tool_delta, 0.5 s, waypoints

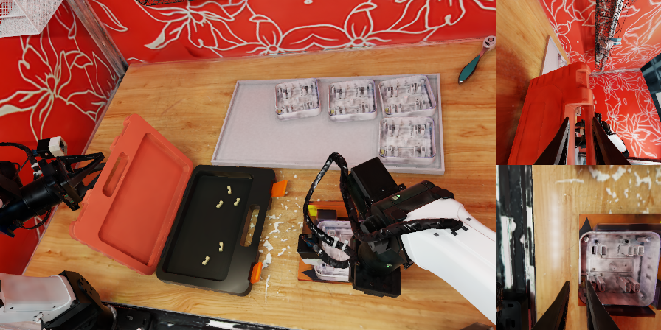R 15 653 227, -34 94 3, 18 3 98, 24. L -423 510 434, 83 13 54, 19 -98 -5, 32. Camera 705, -21 79 58, 97 26 0

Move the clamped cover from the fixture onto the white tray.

R513502500498499500504 L500501500500500501501
